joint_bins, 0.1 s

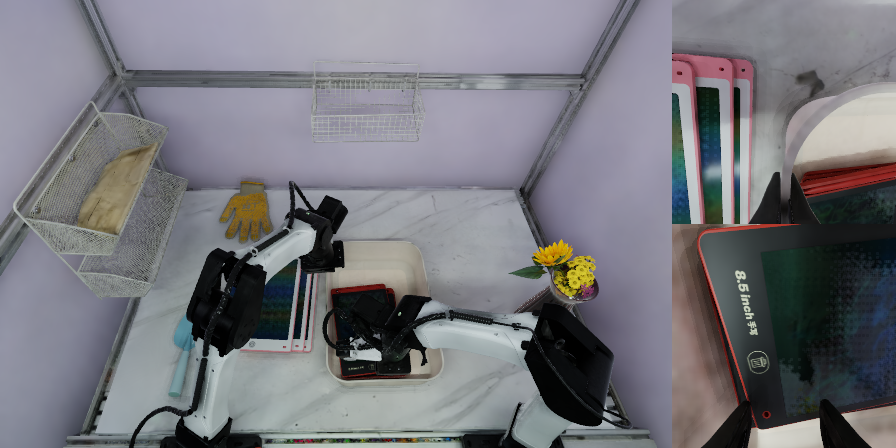R joints 56 97 60 -48 7 -35, 186 -61 47, 14 0 -99, 99 1 14, 46. L joints -29 121 97 -50 0 -31, 409 74 69, 22 -13 -97, 1 -99 14, 4. Camera -126 65 895, 63 -1 -77, -1 -100 1

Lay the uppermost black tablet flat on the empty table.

128 128 128 128 128 128 125 128 128 128 128 128 128 0
